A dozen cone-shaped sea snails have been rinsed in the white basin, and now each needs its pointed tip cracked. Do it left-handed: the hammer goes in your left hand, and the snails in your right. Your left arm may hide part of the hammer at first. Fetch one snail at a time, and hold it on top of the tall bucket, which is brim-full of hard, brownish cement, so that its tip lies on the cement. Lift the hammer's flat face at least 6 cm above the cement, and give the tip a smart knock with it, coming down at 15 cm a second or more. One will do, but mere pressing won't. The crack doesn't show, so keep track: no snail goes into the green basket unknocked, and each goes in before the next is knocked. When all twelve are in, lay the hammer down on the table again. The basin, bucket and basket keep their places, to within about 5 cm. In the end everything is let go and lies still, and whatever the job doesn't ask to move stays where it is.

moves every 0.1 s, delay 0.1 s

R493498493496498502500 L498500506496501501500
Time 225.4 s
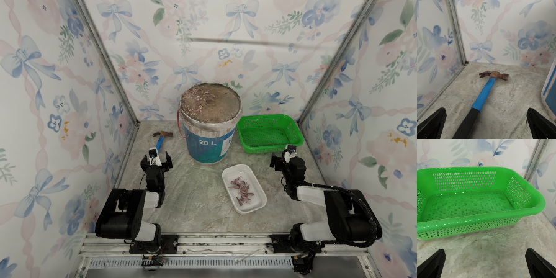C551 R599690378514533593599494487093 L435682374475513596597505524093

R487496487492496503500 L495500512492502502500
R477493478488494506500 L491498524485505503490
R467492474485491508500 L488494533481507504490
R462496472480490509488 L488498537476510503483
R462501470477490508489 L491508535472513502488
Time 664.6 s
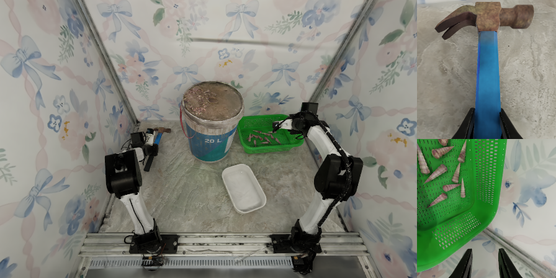C551 R612669417505567574490426567030 L421709405511571569599499485025

R501477497505500499500
R501477497505500499500
R500479497505500499500
R500485498503500499500
R500494500
hold
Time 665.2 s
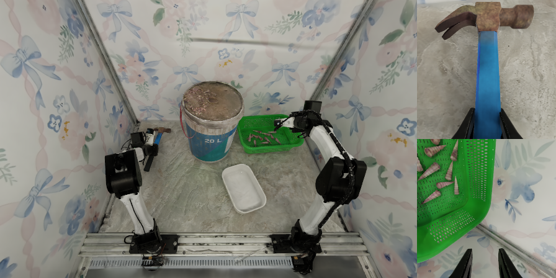C551 R612663415506563578490423563030 L421709405511571569599499485025

R500503501
R500503501
R500503501
R500503501
R500502501
R500502501
R501502501
R501502501
R501502501
R500502501 L500506499
R501503501 L500511499
R501503500 L500517499
R501503500 L500523500
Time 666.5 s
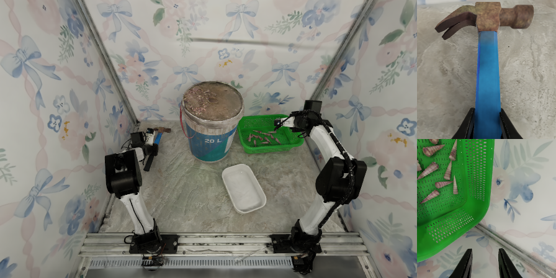C551 R612663416506563578489423563030 L421709405511571569599499485025

L500526499
L501526497
L501520496499500500531
L501515496500500500531
L501514495499500500526
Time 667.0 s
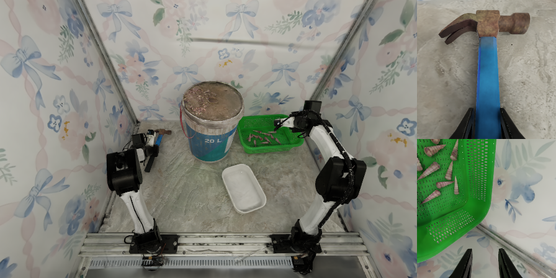C551 R612663416506563577489423563030 L420710409511567574599501484053

L502524486493499499500
L503530481489499499500
L503532479488499499500
L502532479488499499500
L502520477488498499500
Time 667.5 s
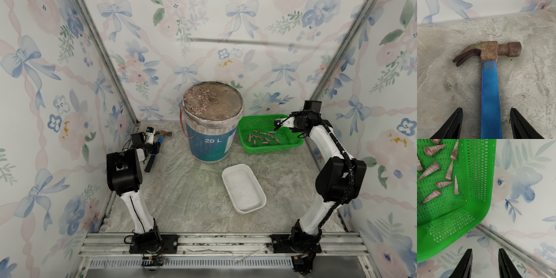C551 R612663416506563577489424564030 L421709410511564576599502484054

L501505479490498499500
L500474478493499500500
L499443478497499500500
L499423473
L498419468
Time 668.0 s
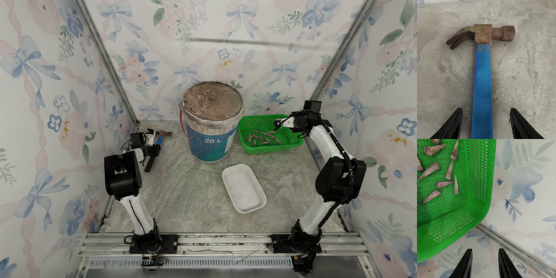C551 R612663416506563577489424564030 L422701402512570570599499484054

L497440470
L498461473496500499500
L501484481495501499500
L501496487495501499500
L501496493
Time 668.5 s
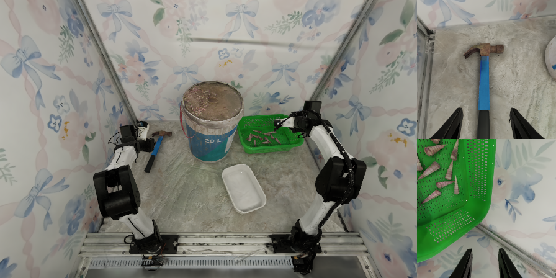C551 R612663416506563577489424564030 L421685395510570570599500485054

L499493496
L499491498
L499490499
L499490500
L498490501
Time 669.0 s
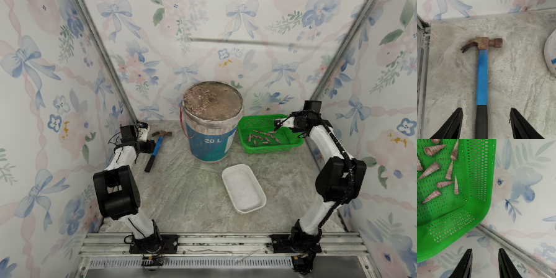C551 R612663416506563577489424564030 L422686393511572568599499485054

L499493501
L500497501
hold
hold
hold
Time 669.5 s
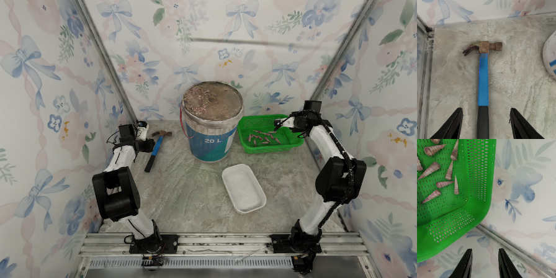C551 R612663416506563577489424564030 L421683393511571569599500485054

hold
hold
hold
hold
hold
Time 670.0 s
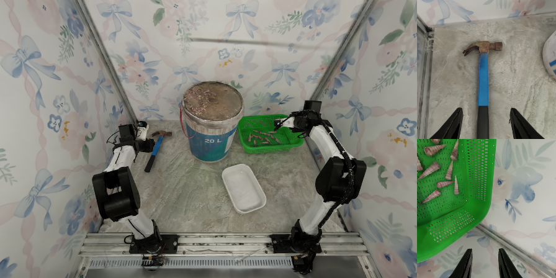C551 R612663416506563577489424564030 L421683393511571569599500485054

hold
hold
hold
hold
hold
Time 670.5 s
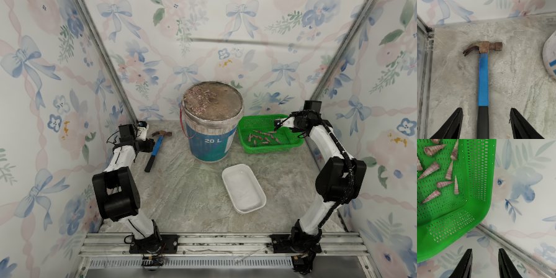C551 R612663416506563577489424564030 L421683393511571570599500485054

done
